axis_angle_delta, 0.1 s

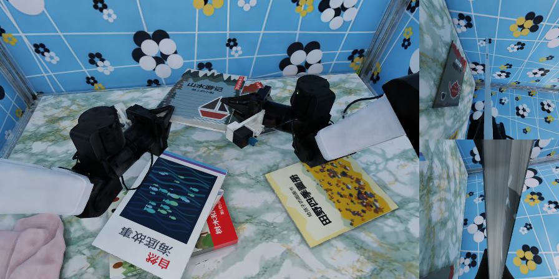R 464 -58 154, 50 87 -2, 13 -5 99, 6. L 441 73 163, 84 -54 -11, 11 -4 99, 6. Camera 21 3 542, 65 -2 -76, -7 -100 -3

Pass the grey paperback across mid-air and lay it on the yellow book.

right position: -0.3 0.0 0.1; rotation: 0.48 0.83 0.29 1.7; gripper: 0.0
left position: 0.0 0.0 -0.3; rotation: 0.96 0.27 -0.07 0.6; gripper: 0.0
